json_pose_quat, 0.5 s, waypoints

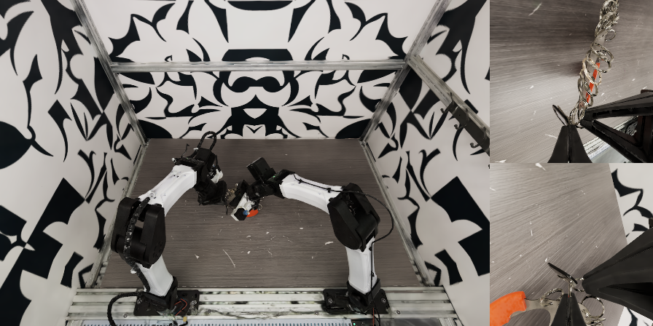R 311 99 112, -4 74 -67, 40 63 67, 1. L 309 134 121, 1 -44 -90, -2 -90 44, 3. Camera -128 61 899, 63 -1 -78, -1 -100 1
{"right": {"position": [0.311, 0.099, 0.112], "rotation": [0.102, -0.176, -0.896, -0.395], "gripper": 0.001}, "left": {"position": [0.309, 0.134, 0.121], "rotation": [0.225, 0.974, -0.009, 0.005], "gripper": 0.003}}

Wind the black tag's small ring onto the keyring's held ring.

{"right": {"position": [0.311, 0.100, 0.118], "rotation": [0.092, -0.156, -0.898, -0.401], "gripper": 0.000}, "left": {"position": [0.308, 0.140, 0.113], "rotation": [0.223, 0.975, -0.015, -0.014], "gripper": 0.000}}
